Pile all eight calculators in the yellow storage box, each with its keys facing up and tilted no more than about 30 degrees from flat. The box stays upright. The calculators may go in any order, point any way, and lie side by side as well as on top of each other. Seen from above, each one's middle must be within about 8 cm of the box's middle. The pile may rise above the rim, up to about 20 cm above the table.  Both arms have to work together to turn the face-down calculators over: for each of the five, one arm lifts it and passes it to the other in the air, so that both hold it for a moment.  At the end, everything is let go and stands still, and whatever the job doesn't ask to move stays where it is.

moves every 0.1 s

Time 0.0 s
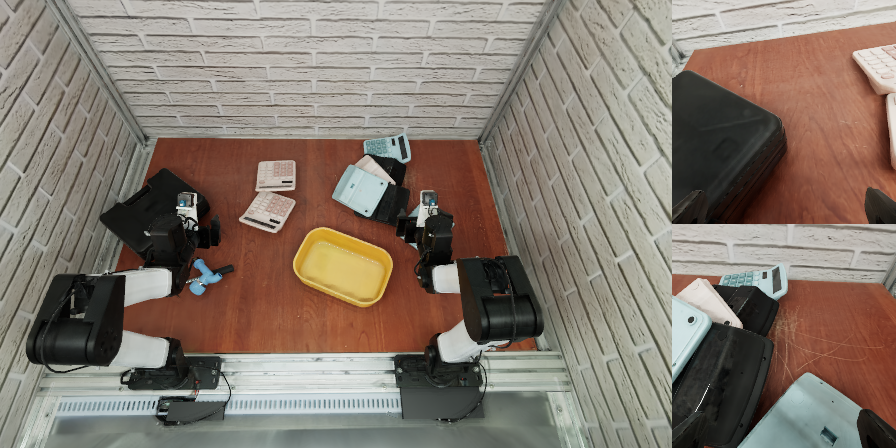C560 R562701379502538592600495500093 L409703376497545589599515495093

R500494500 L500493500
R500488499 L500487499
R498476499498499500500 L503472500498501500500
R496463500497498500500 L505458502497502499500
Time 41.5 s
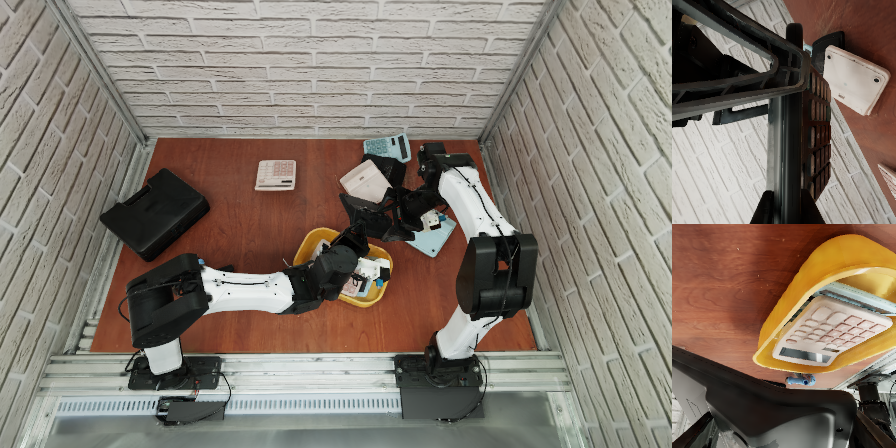C560 R532686358440580500502501400080 L518677356539521590452588501014

L501503500500502502487
L501503500500502502487
L501503500500502502490
L501504500500502502490
L501504500500502503490
L501504500499502502490
L501504499499502502490
L501504499499502502490
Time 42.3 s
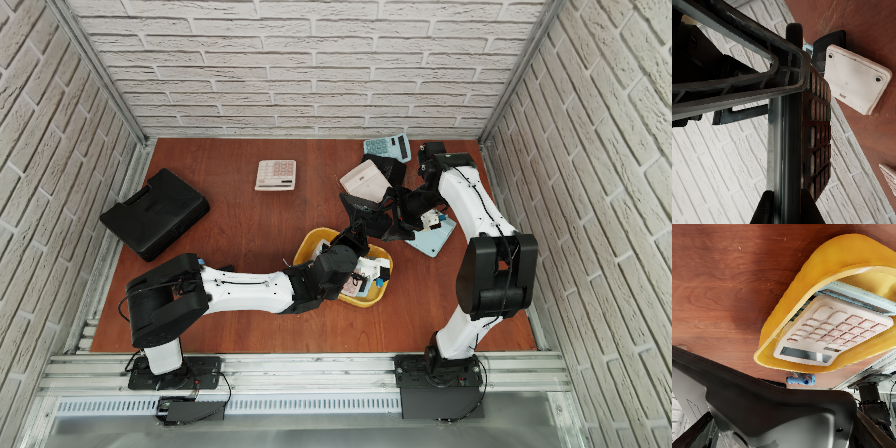C560 R532685358440580500502502400080 L518677356539520590452588501014

R500500500500500500514 L501504499499502502490
R501499499500500500514 L501504499499502502490
R505494498500500500511 L501504499
R510491496
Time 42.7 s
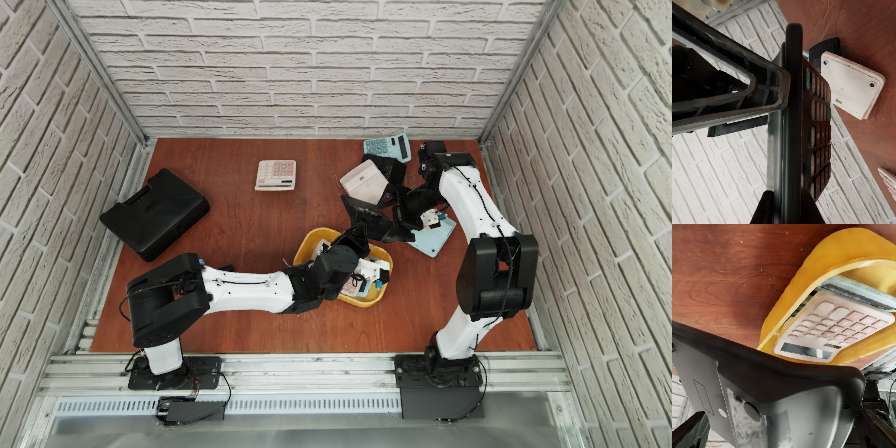C560 R532684358439579501502503400092 L519679355541523588450586501014

R514479500501501497500 L496496500495497495490
R516471504503502496500 L494492500490494491490
R509461520510503493500 L490486498480489482490
R502459532515504490500 L487475497473485474490
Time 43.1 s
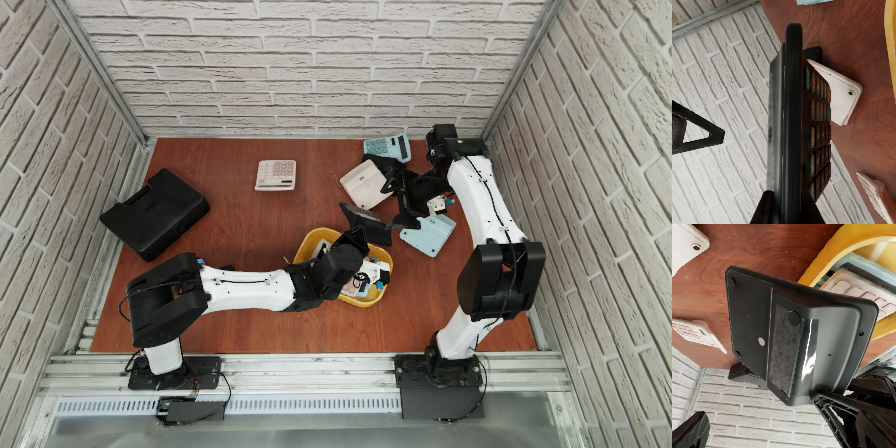C560 R533671363440579510502514401092 L518681355538532587454588488014

R491463550522507487500 L481468495467481467490
R481472563526509485500 L477467493463478464490
R475493578529512484500 L473476490459477463490
R475507592533515483500 L472487487456476464490
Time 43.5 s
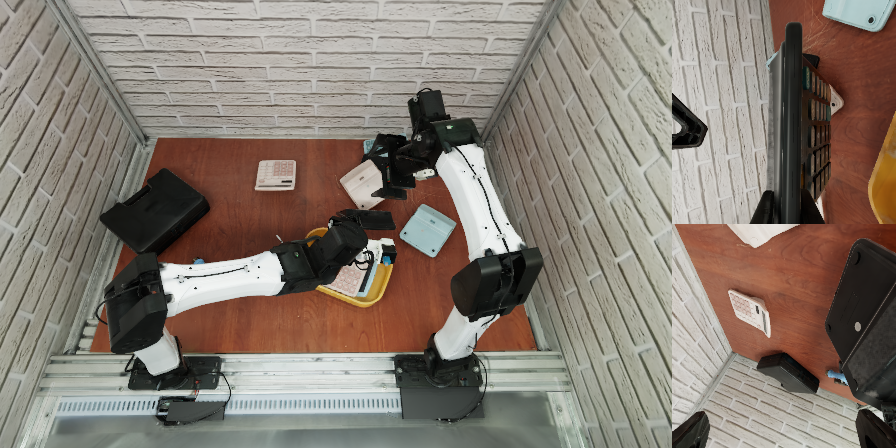C560 R523658377448578534504542409092 L513672355536548580490587452014

R478521595534516485460 L471495485454477465490
R481527594535517486460 L472497484454477465490
R491526577529515489477 L474497482454477464490
R497521563524514492500 L477496481455476463490
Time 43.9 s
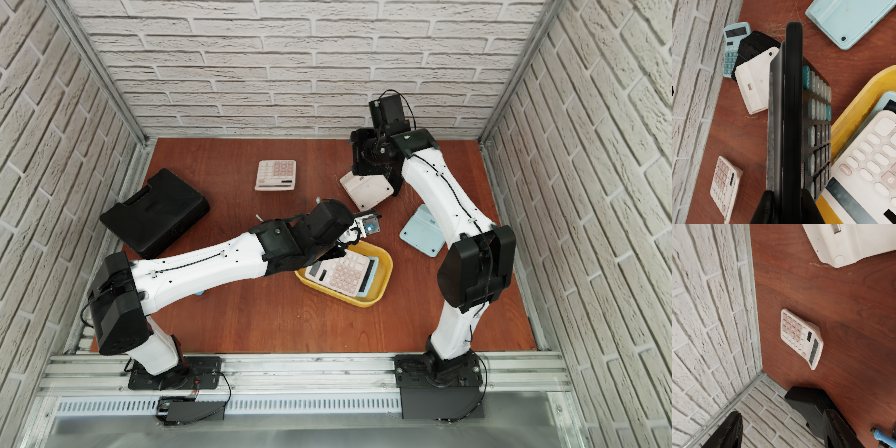C560 R513665397458570558504565424051 L504674354538569562529555421014

R504511545517511495500 L481496480455477462490
R506507531512510496500 L484498481456477462490
R507508522507508497500 L485504480456478462490
R506513516504507497500 L485512479455479463490
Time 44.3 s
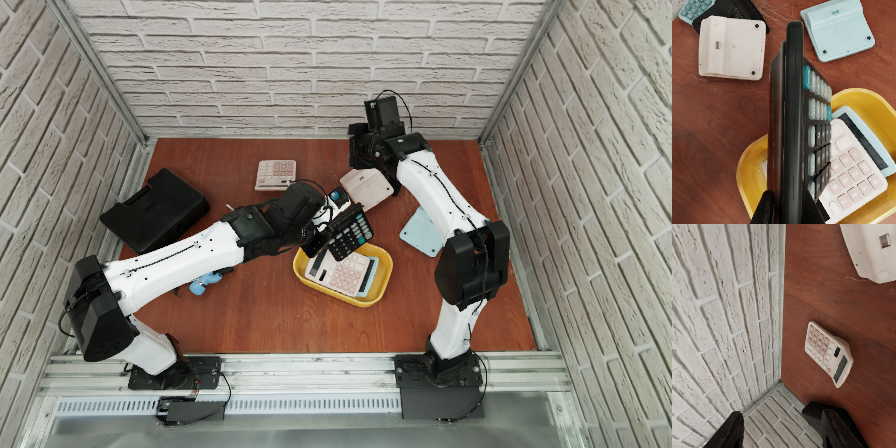C560 R513664403462564567501573432050 L496677352550576542561505421014

R506516513502506497500 L489514479455480462490
R506517512501505497500 L494511481457480460490
R506517511500505497500 L497507483460481459490
R505517511500505497500 L500504485463481459490
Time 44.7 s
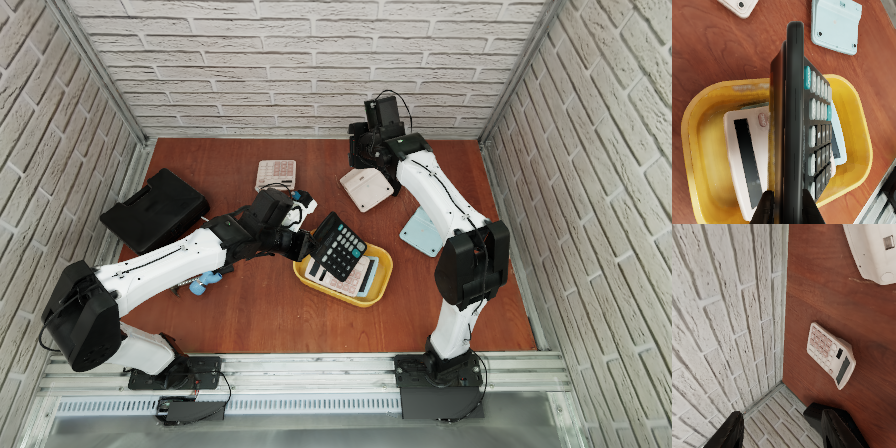C560 R513664403462563568501574432050 L489690347565572523571453448014

R505517511500505497500 L503502489470485464490
R505517511500505497500 L506501491478489470490
R505517511500505497500 L509495495488495477490
R506517511500505497500 L510493497495498483490
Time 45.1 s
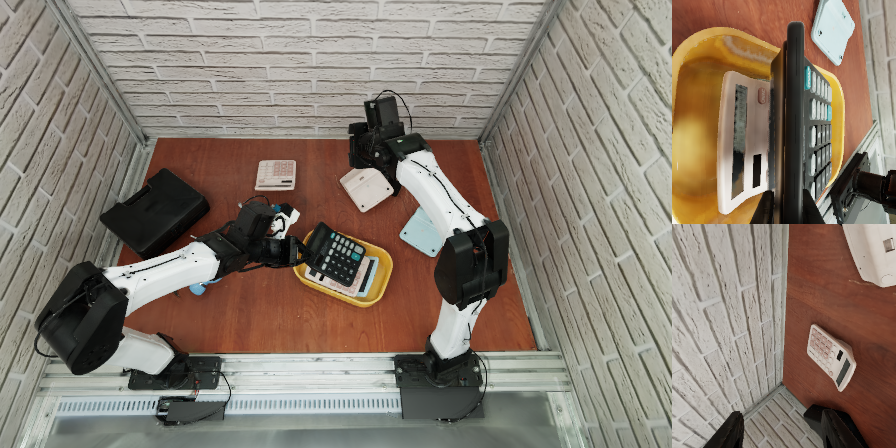C560 R513664404464563568501574432050 L487697344577561517564427474014

R505515509500505498500 L510489500500501488490
R504511506500503499500 L508491500501501492490
R503506504 L505494499501501495490
R502505504 L503496498501501496490
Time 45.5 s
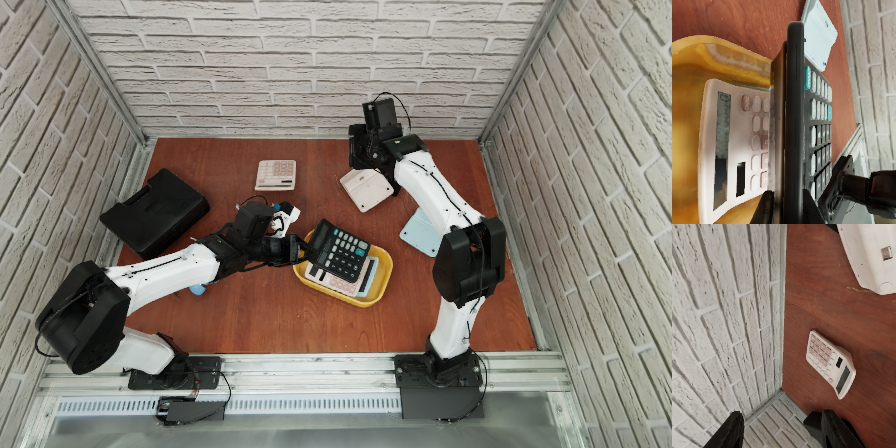C560 R514666405465564569501573432050 L489695345581556518559424474014

R502506504 L502498497501501497490
R503506503 L502498497
R503506503 L502498497
R503506503 L502497497
R503506503 L502497497
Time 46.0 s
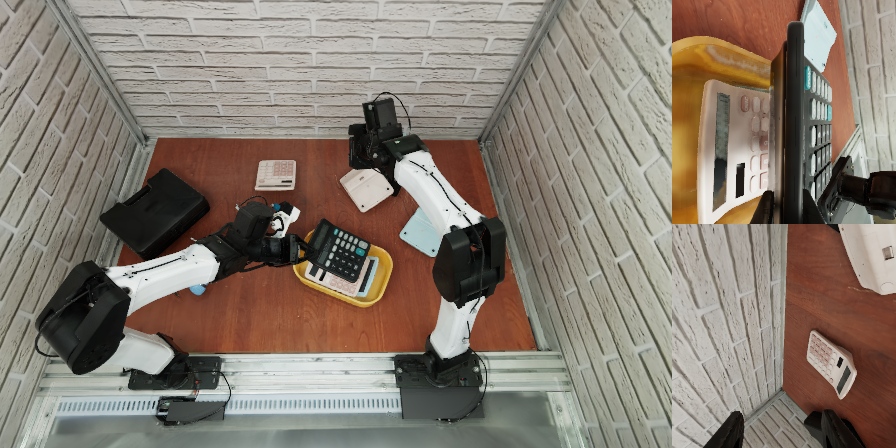C560 R514666405465564569501574432050 L489695345581556518559423474014

R503506503 L502498497
R502506503 L502498497
R502504503 L502498497
R502503502 L502498497
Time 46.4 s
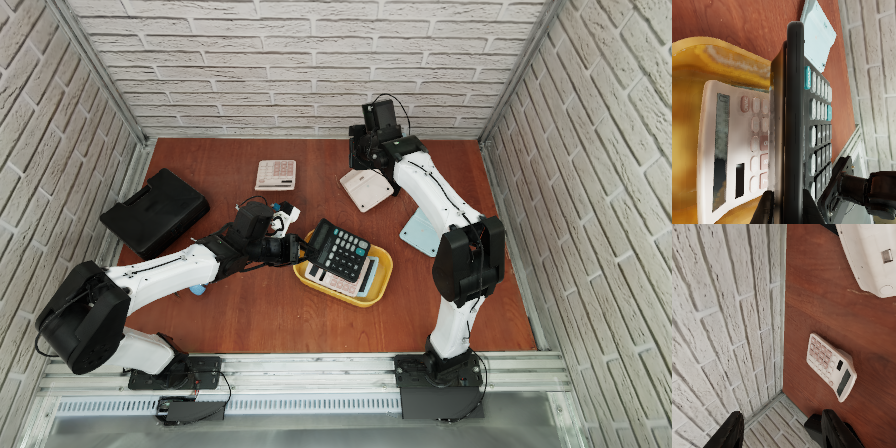C560 R514667406466564569500574432050 L489695345581556518559423474014

R502502501 L502498497
R502501501 L502498497
R501501501 L502498497
L501497498
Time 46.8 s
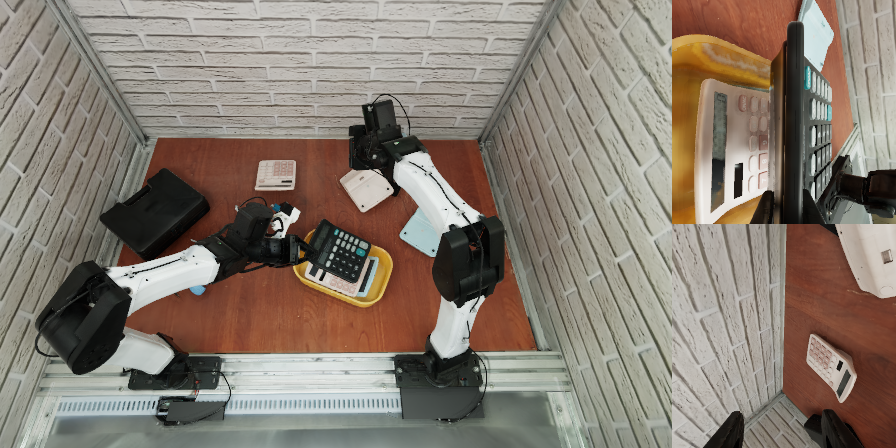C560 R514668406466564569500574432050 L489695344582555518557423474014

L501498499
L501498499
L501498499
L501498499
L500498499
L500498499
hold
L500498499
L500498499
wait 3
L501501496499500500490
L502504494498500499490
L503514491497499499490
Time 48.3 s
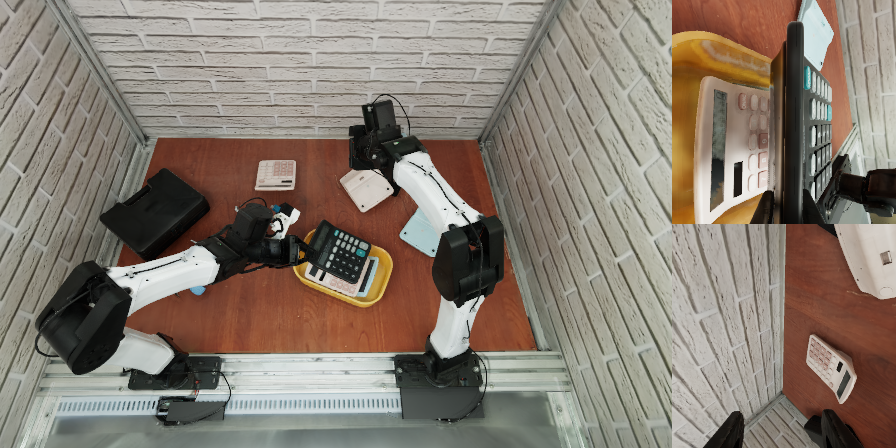C560 R514668406466564569500574432050 L489696344582554518557422475014

L504522489497498498490
L505526492498498498490
L504529498
L504523504
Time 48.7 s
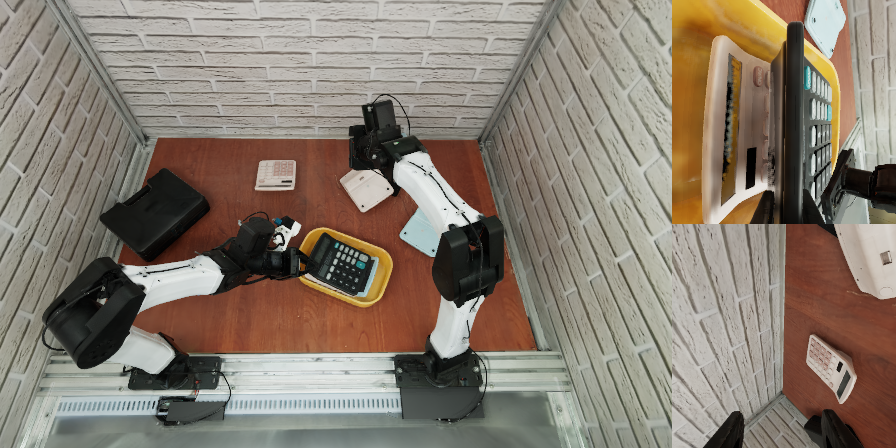C560 R514668406466564569500574432050 L490704339583554515556420478014

L503517505502498499490
L504508506503498499490
L503504505502498499490
L502503504501498500515
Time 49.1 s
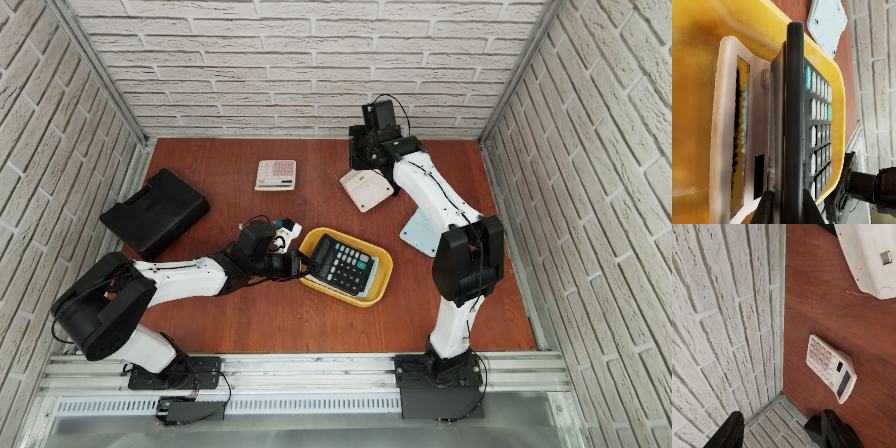C560 R514668406466564569500574432050 L490706340584552516555420477015

L500504502501498501515
L496501500500498502517
L492498498500499502505
L483492496499499503500
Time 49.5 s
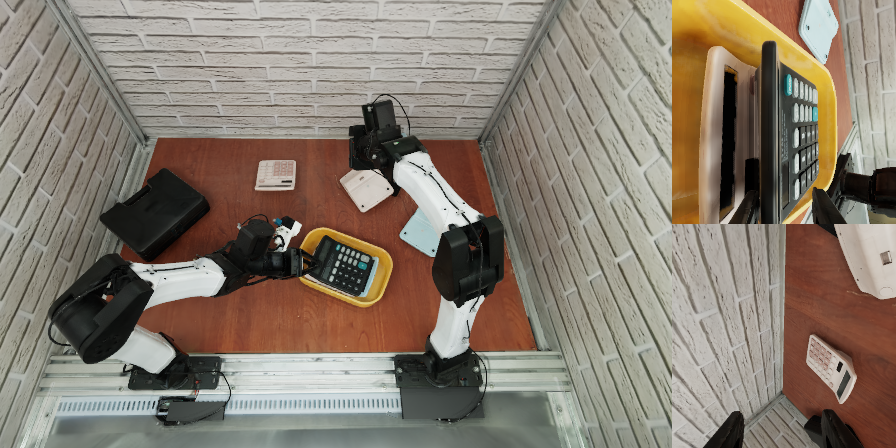C560 R514668406466564569500574432050 L490703340585550518553419475032

L475490493498499504500
L469487501500499505500
L468487508502500506500
L473489529508502509500
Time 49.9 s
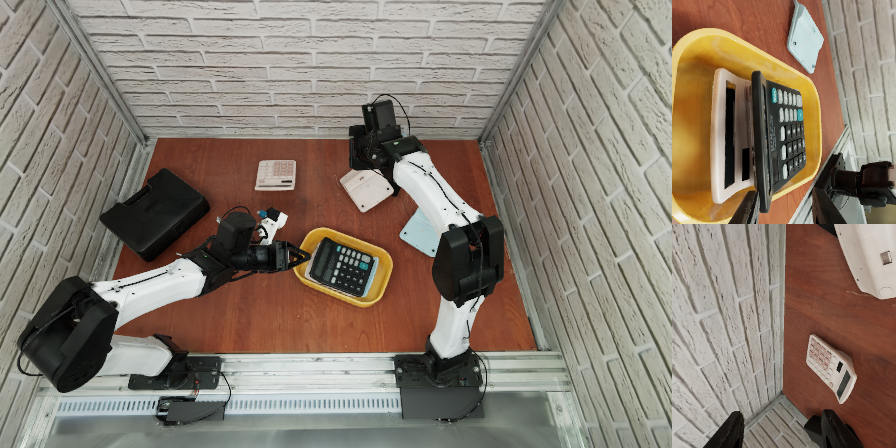C560 R514668406466564569500574432050 L483694343585548522553420472032

L480484547514504511500
L487479567521506512500
L489483575524508513500
L489489578525508514500
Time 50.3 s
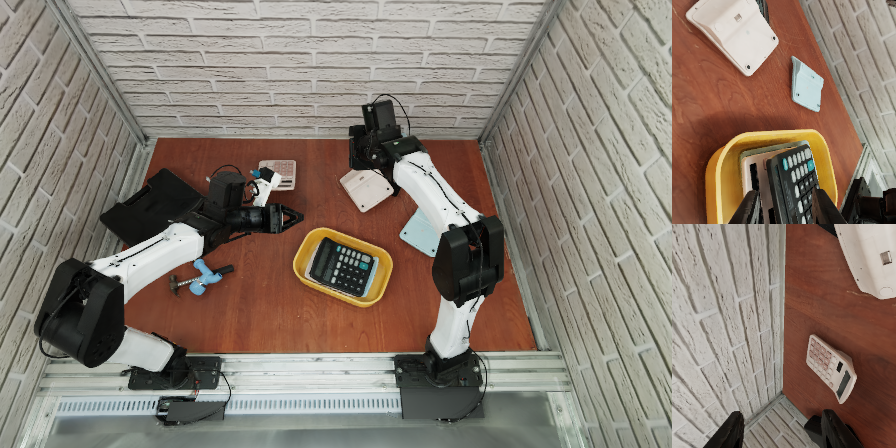C560 R514668406466564569500574432050 L479682367582547532557433452032

L489491579526508514500
R494505499 L490489580527508514540
R487510498501500500500 L491486581527508514540
R469525494503500499500 L491486582527508514540
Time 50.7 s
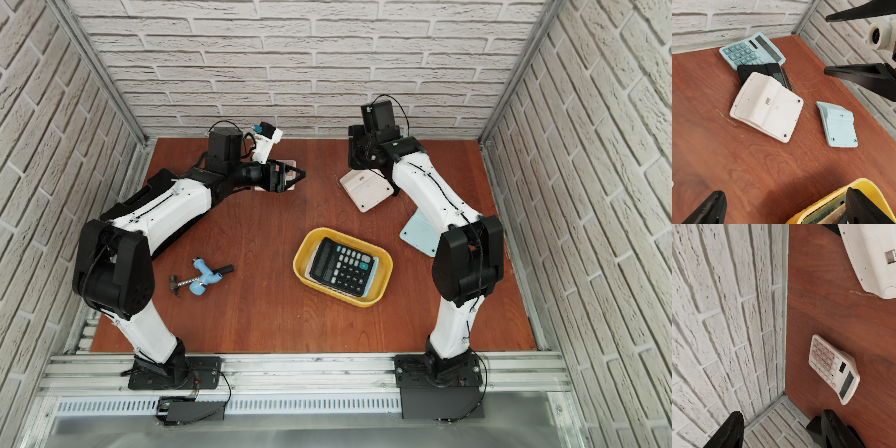C560 R513669406467563570500575433050 L477672395580543542559457431076

R453540489503500499500 L491487582527507513523
R439550485505500500500 L490492576524507513513
R434552487507501501500 L490497570522506512500
R434549490509503501500 L491505551515505511500
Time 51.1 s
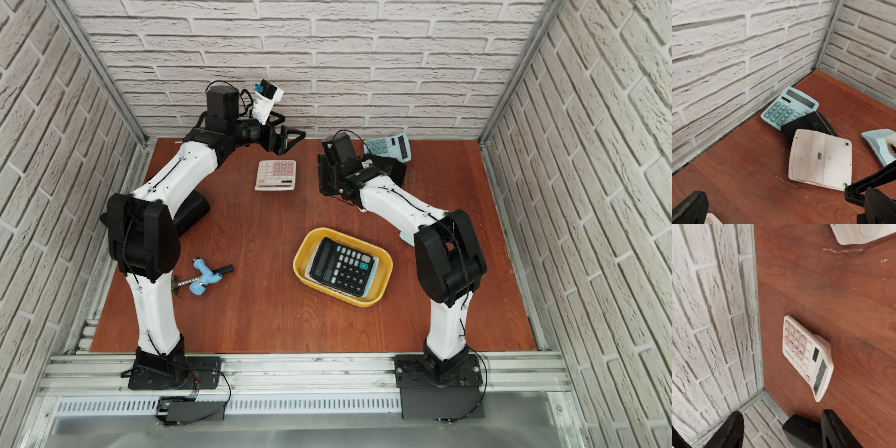C560 R493687399466563570504575434050 L475661421579535550557487419092

R435545492511504502500 L493512534509503509500
R438542494511505502500 L495518516502502507500
R442541495511505503500 L497520507498501505500
R454534502509505503500 L497521504496500504500
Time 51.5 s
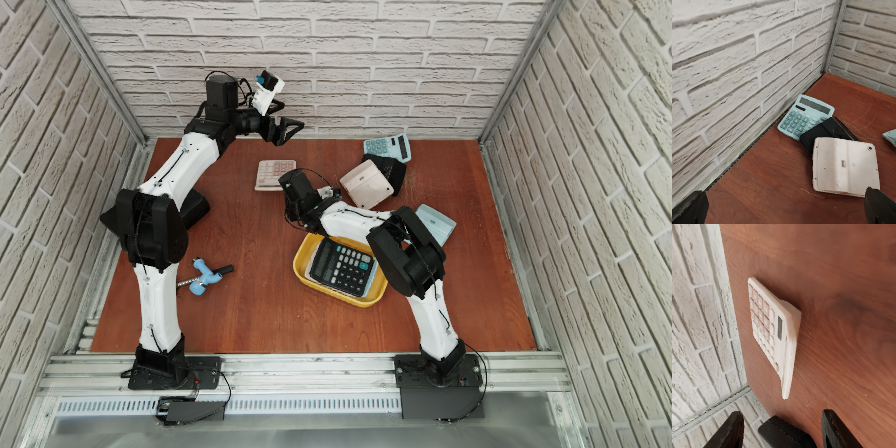C560 R472706394466559573506579439050 L474660426579534551555496417092

R463524509508505503500 L496521504495500503500
R476505517508504504500 L496520505495499503500
R485493519507504504500 L496520505495499503500
R492490512505502503500 L496520505495499503500
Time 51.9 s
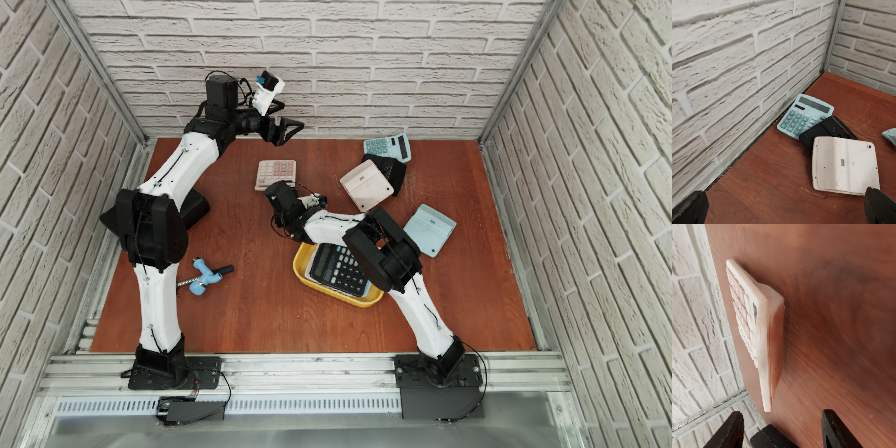C560 R464713397467555577503582443050 L474660426579535551555497416092

R495492507503502502500 L496521505495499503500
R498496503 L496521505495499503500
R499498502 L496521506495499502500
R499498502 L496521506495499502500
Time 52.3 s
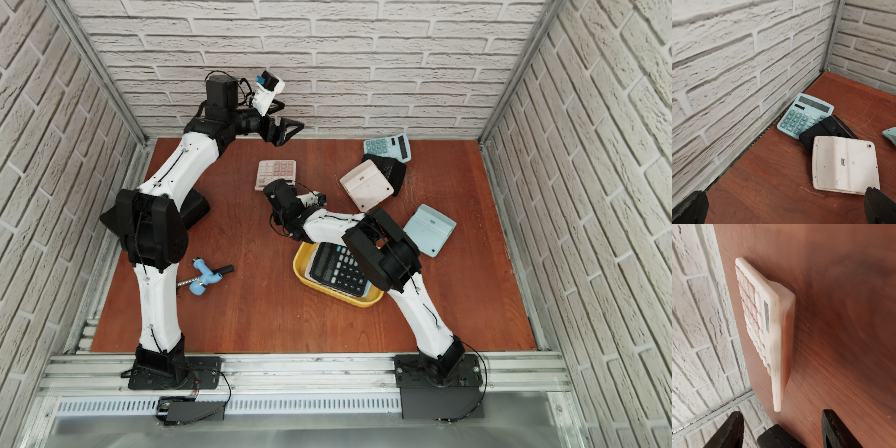C560 R464712398467553578501583444050 L474660426579535550555497416092

R499499502 L496521506495499502500
R499499502 L496520506495499502500
R498499501 L496520506495499502500
R498499501 L496520506495498502500
R498499501 L496520506495498502500
R499499501 L496520506495498502500
R498499501 L496520506495498502500
R498499501 L496520506495498502500
R498499501 L496520506495498502500
R498499501 L496518505495498502500
R498499501 L495513504496498502500
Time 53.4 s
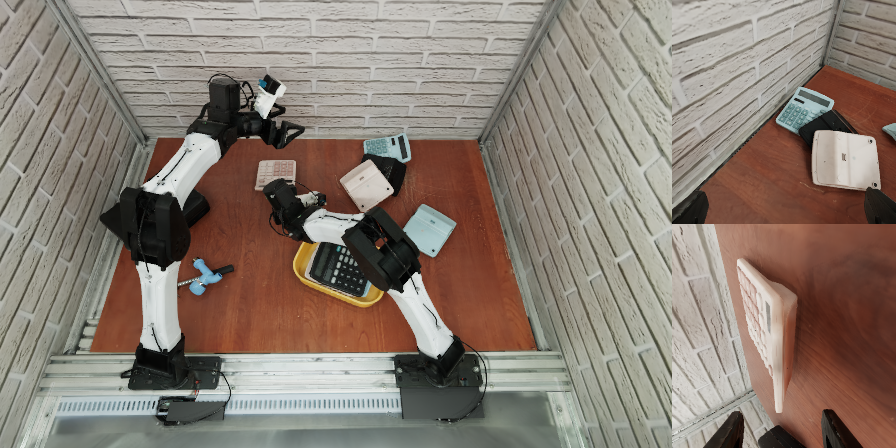C560 R464711398467553578501583444050 L474664427579537549555494416092

R499499500 L496505502
L497499502
L498498502
L498499502
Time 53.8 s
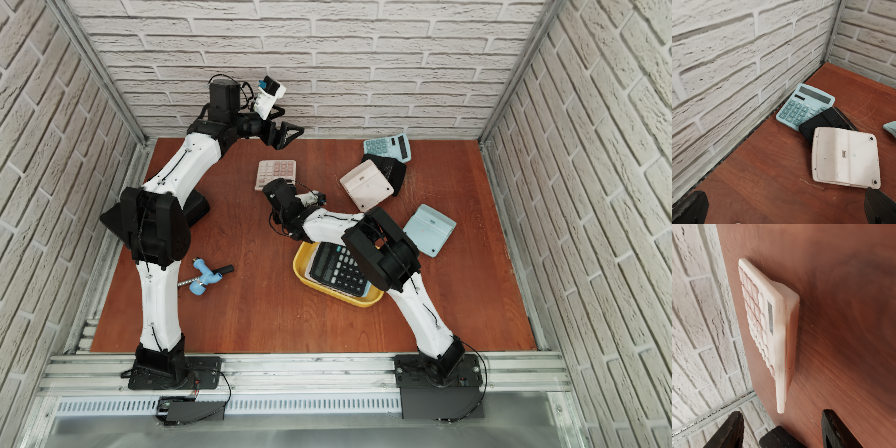C560 R463711398468553579500583445050 L474665427579538549555493417092

L498499502
L498500502
L498500502
L498500502
L498501502
L498501501
L498501501
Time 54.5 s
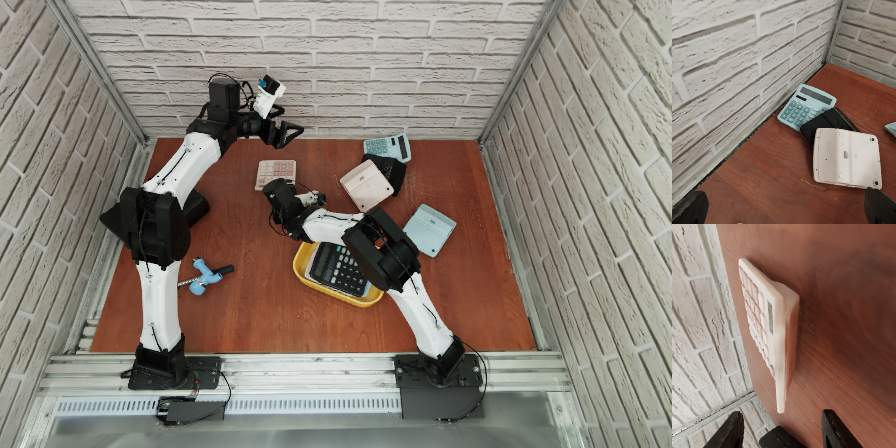C560 R463711398467552579501583445050 L474665427578538550556494417092

L499502501
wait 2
R500501502
R498503504
R496506509500502500500
R493509514500504500500
R494512517499505500500
R495515517498505499500
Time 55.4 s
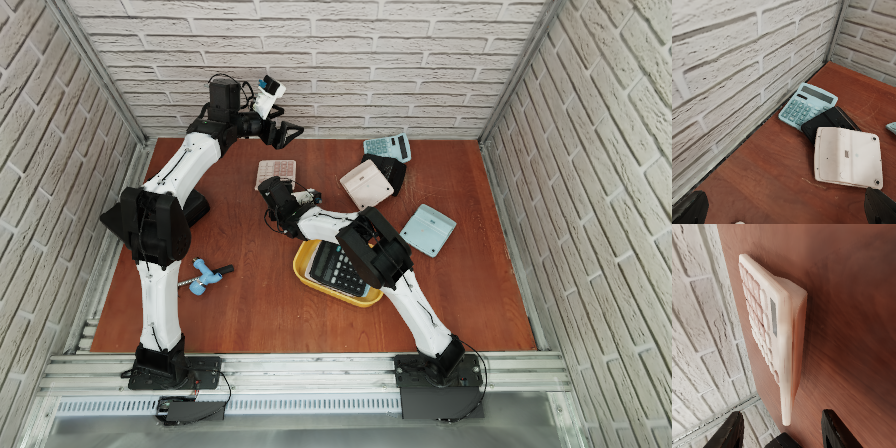C560 R460713402469551580498584446050 L474665427578539550556494417092

R497515516498503499500
R499515517498502499500
R501516516498502498486
R501515517498501498486
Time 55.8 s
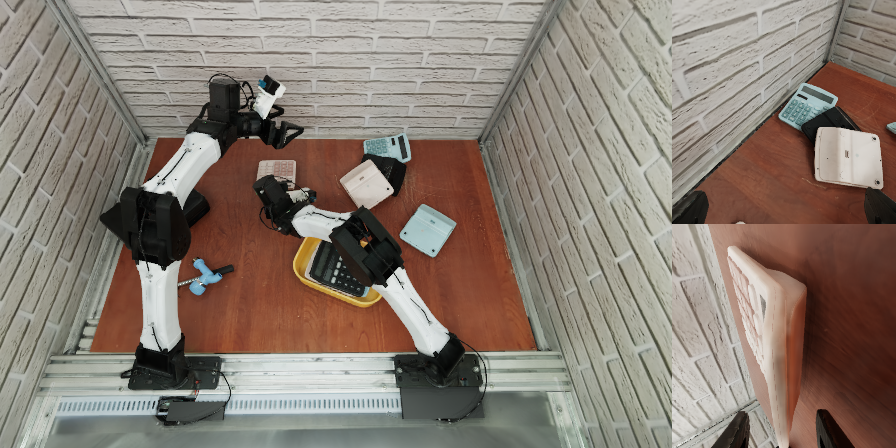C560 R456716406470551580497584445040 L474665427578539550556494417092

R503513515498501498493
R505511513
R507509510
R507507508
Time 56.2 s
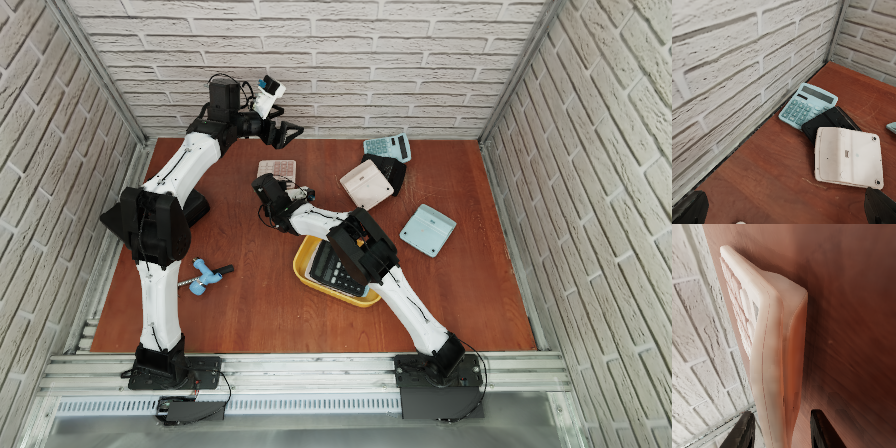C560 R456718409471552580497584445036 L474665427578539550556494417092

R506506506498500499463
R506505506499500499463
R506504506499500499486
R506504505499500499488
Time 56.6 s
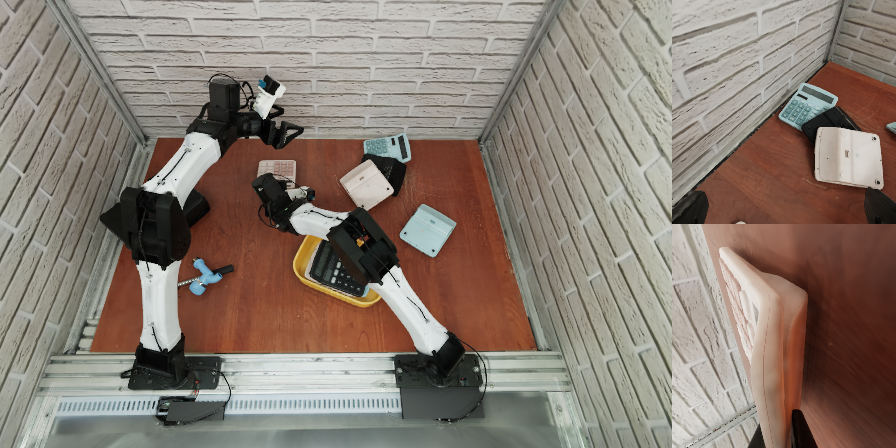C560 R456718409471552580497584445013 L474665427578539550556494417092

R506502505499500499488
R506500505499500499488
R506490505
R506480506
R509466502499498499490
R511452499500497500490
R522441487501491501490
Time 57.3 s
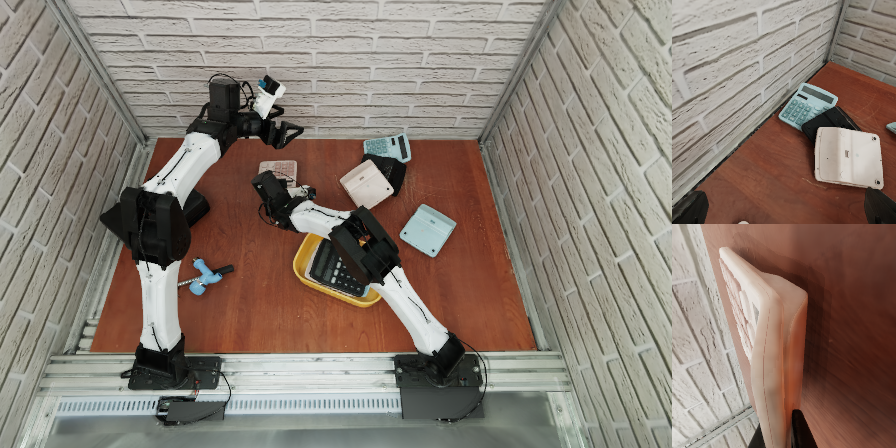C560 R458716407471555578500581442013 L474665427578539550556494417092

R530431478503486502490
R539426466506480504490
R541422462509475507490
R543425454511471509490
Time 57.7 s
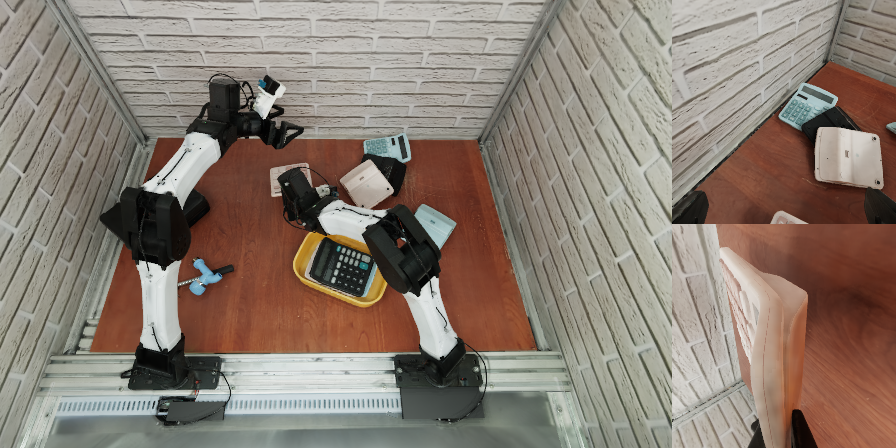C560 R474704394460559570511579439013 L474665427578539550556494417092

R541429450512468510490
R541436446513465510490 L504507498499502500500
R540443442513463509490 L509514496498503501500
R541454437513462508490 L522534491495505502500
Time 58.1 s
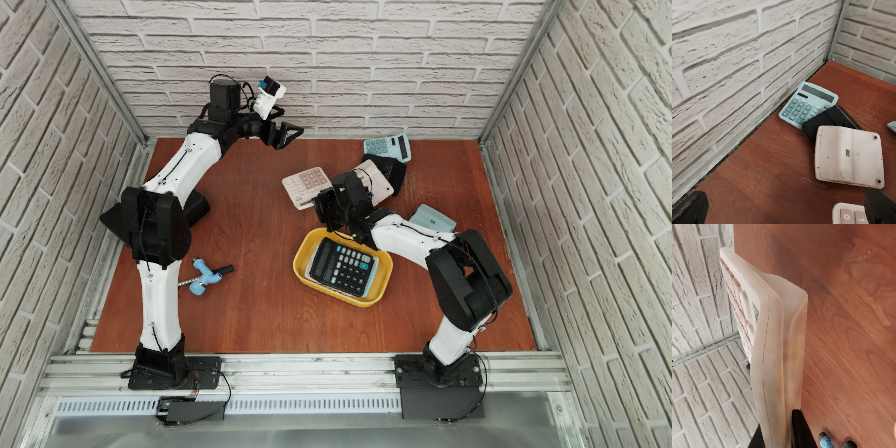C560 R493691377439554558521582446013 L474667428578539549556494417092

R542463433512460507490 L534552486493508502500
R542476428511459506490 L545571480490510503500
R542487424510458505490 L555583475489512504500
R538496424509459505490 L556584474489513504500
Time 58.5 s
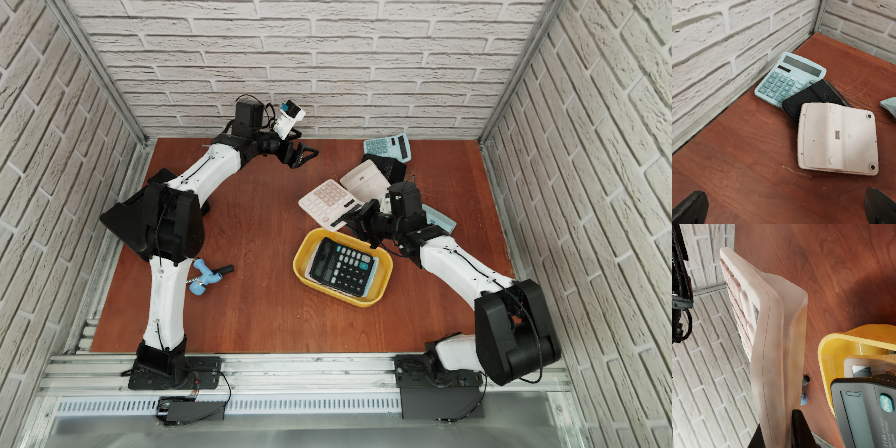C560 R512686360423549541532585459013 L486687423580547538549487414092

R534499425508460506490 L553578476490512503500
R526500433507464508490 L546563482493510502500
R520500438506468509490 L542546489496508500500
R510501449506475510490 L533521496500506499500
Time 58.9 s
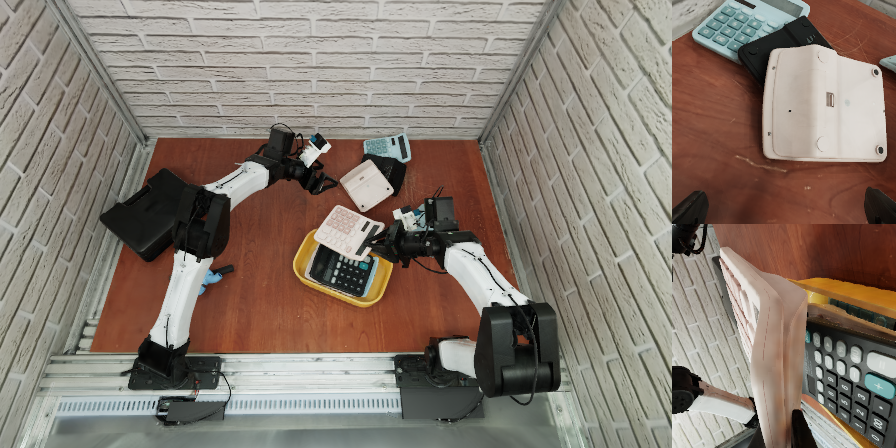C560 R524690346415548520542586471013 L499712418580554525542479412092

R504503460505480511490 L526505499502504498500
R499502473505486511490 L517496499502502498500
R497502481503491510490 L511496498
R495496486503494510490 L508500497
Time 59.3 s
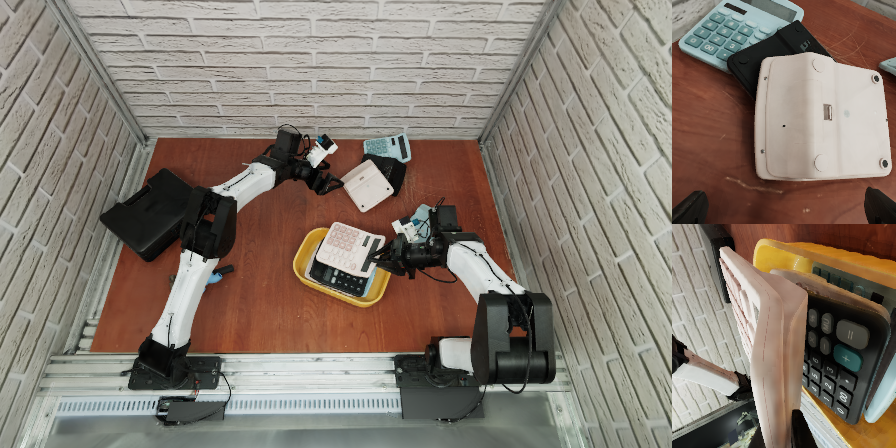C560 R525695340412547511544587477013 L503712419581553524540480410092

R495491491503496510490 L508500496
R495489493503497510490 L508501496
R496488494502497509490 L508501496
R496488495502497509490 L508501496
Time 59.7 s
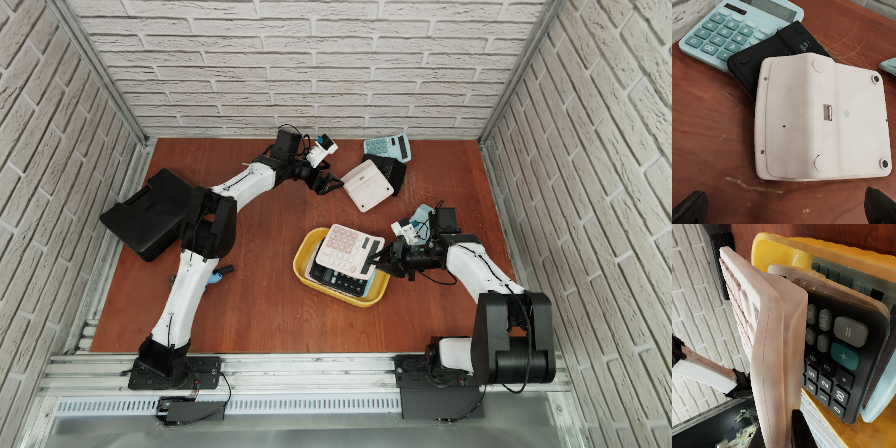C560 R525695339412546510544587478013 L503712419581553524540480410092

R496487495502497509490 L507501496
R496487495501498509490 L508501496
R496487495501498509490 L507501496
R496486495501498509490 L506501497
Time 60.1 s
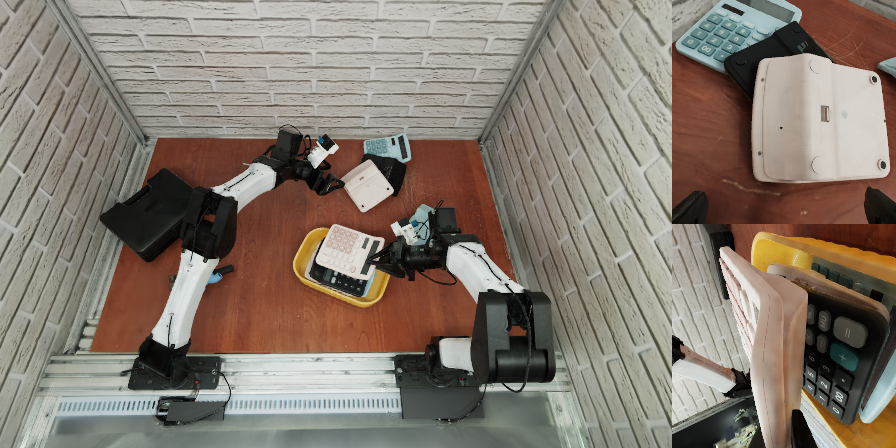C560 R525696339412546510544587479013 L503712419581553524539480410092

R496487495501498509490 L505501497
R496487495501498509490 L505501498
R496486495501498509490 L505501498
R496487495501498509490 L505501498
R496487495501498509490 L505501497
R496486495501498509490 L505500497
R496487495501498509490 L505500498
R496487495501498509490 L505500498
R496487495501498509490 L505500497
R496487495501498509490 L505500497
R496487495501498509490 L505500497
R496488495501498509490 L505500497
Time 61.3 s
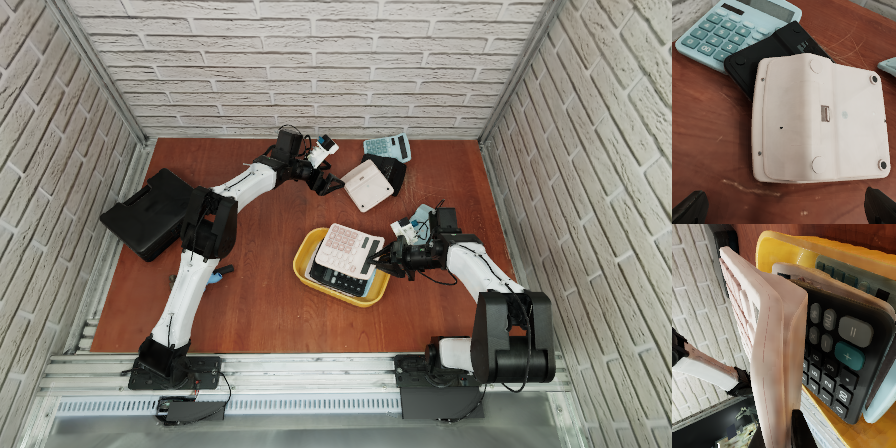C560 R525695339411544510542589480013 L504712419581553524539480410092

R497489495500498507490 L505500497
R497492495500499506490 L504501498
R497494496500499504490 L503501498
R498494497500499504490
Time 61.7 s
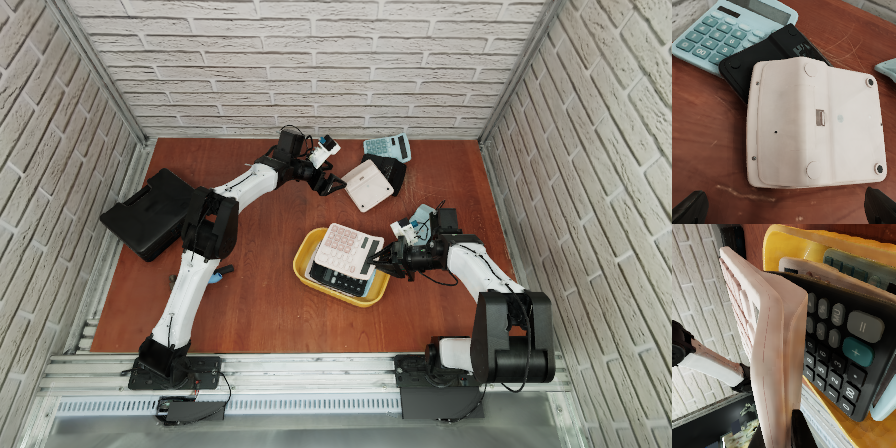C560 R525694338410542509539590480013 L505711418582552524539480410092

R498494498501499504490
R498494498500499504490
R498494498500499503490 L499502500
R498494498500500503490 L499502500
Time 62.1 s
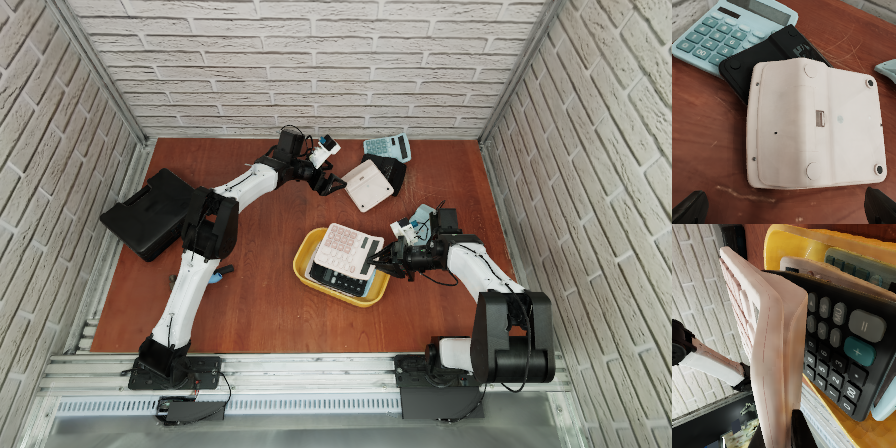C560 R525694338409541509539590480013 L505711418582552524539480410092

R498495498500500503490 L499502499
R498495498500500503490 L499502500
R500496497500499503490 L497500499
R502497495499498503490 L494498499500501501500
R506501491498495503490 L495498500
R509505488497493503490 L496498500500502501500
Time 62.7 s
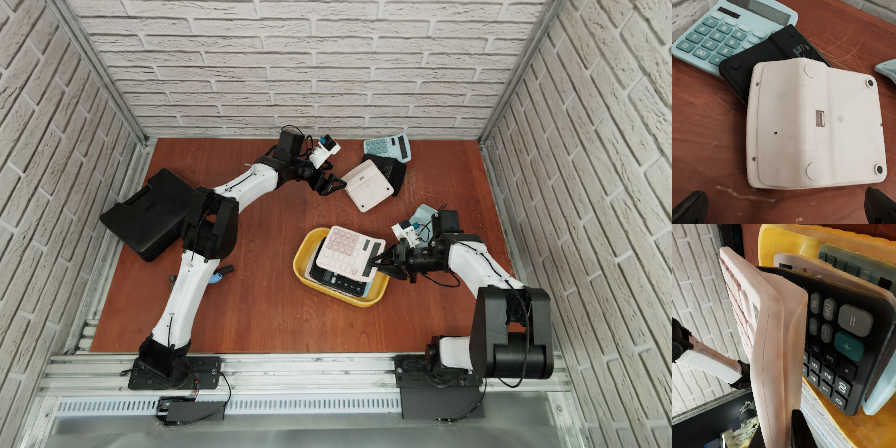C560 R526696337409542507540589479013 L505711418582552524539480410092

R508508488497492504490 L500500500
R506510488499492505490 L504502502
R502511490500494505490 L503504501
R500511494501496504490 L500506499
